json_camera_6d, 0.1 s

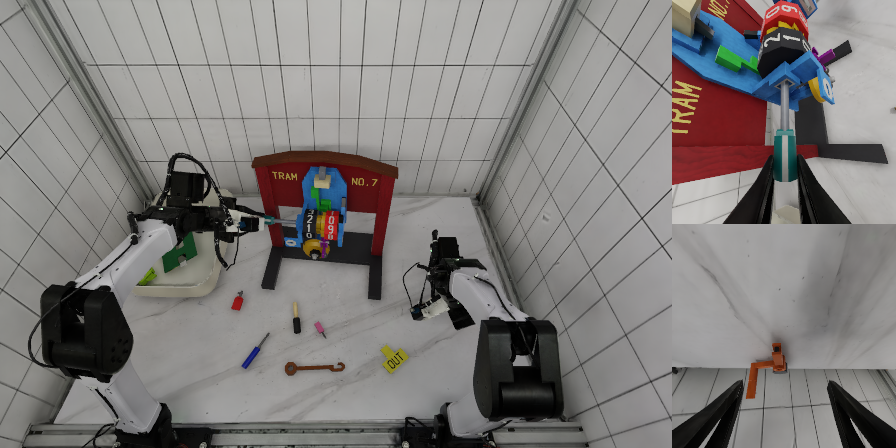R 318 205 884, 45 44 78, -22 -79 57, 86. L -190 -11 864, 76 1 65, -8 99 8, 22. Camera 880, 0 -64 -76
{"right": {"position": [0.318, 0.205, 0.884], "rotation": [-0.866, 0.430, 0.254, -0.224, -0.789, 0.571], "gripper": 0.086}, "left": {"position": [-0.190, -0.011, 0.864], "rotation": [0.650, 0.114, -0.752, -0.079, 0.993, 0.083], "gripper": 0.022}}

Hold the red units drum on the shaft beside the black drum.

{"right": {"position": [0.316, 0.217, 0.883], "rotation": [-0.871, 0.439, 0.219, -0.240, -0.770, 0.592], "gripper": 0.086}, "left": {"position": [-0.190, -0.011, 0.865], "rotation": [0.650, 0.114, -0.751, -0.079, 0.993, 0.083], "gripper": 0.000}}
